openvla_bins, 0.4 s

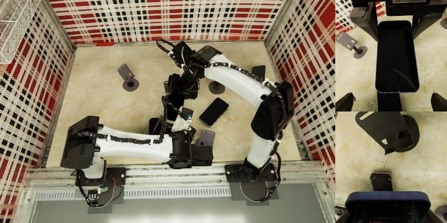R 38 -69 787, -31 38 87, 94 23 24, 72. L 20 38 714, -6 -58 81, 93 27 25, 93. Camera 829, -2 -47 -88

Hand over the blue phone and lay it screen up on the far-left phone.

129 128 129 130 129 128 83 128 128 128 128 128 128 255
